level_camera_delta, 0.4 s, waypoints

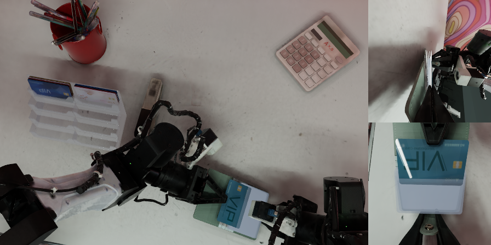R 161 801 -8, -59 79 17, 31 3 95, 21. L 61 753 31, 85 40 -33, 39 -92 -11, 0. Camera 817, -1 97 24, 100 1 0

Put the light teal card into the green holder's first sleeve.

R499499502501500500479 L516511493501500498499
